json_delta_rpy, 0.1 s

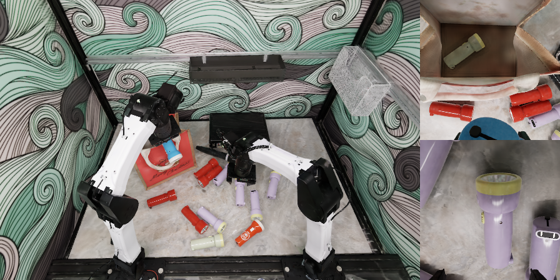R 291 -74 99, 2 4 -100, -11 -99 -4, 62. L 355 195 305, 43 13 -89, 47 -87 10, 38. Camera -161 25 879, 66 2 -75, -1 -100 -3

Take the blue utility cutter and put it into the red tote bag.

{"right": {"rotation": {"roll": 0.2, "pitch": -0.1, "yaw": -0.1}, "grip": 0.68}, "left": {"grip": 0.19}}
